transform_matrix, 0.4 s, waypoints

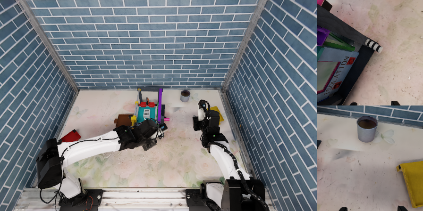R 365 -299 170, 86 6 -51, 12 -99 9, 50. L 253 -40 150, 49 -31 -81, -82 -48 -31, 34. Camera -120 -86 875, 63 1 -78, 0 -100 -2
right matrix: 0.495 0.118 0.861 0.365 0.140 -0.989 0.056 -0.299 0.858 0.093 -0.505 0.170; gripper: 0.050
left matrix: 0.294 -0.819 0.492 0.253 -0.821 -0.480 -0.308 -0.040 0.489 -0.314 -0.814 0.150; gripper: 0.034

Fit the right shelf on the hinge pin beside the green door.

right matrix: 0.508 0.141 0.850 0.388 0.210 -0.977 0.037 -0.367 0.836 0.160 -0.526 0.167; gripper: 0.051
left matrix: 0.415 -0.611 0.673 0.247 -0.636 -0.725 -0.266 -0.072 0.651 -0.318 -0.690 0.112
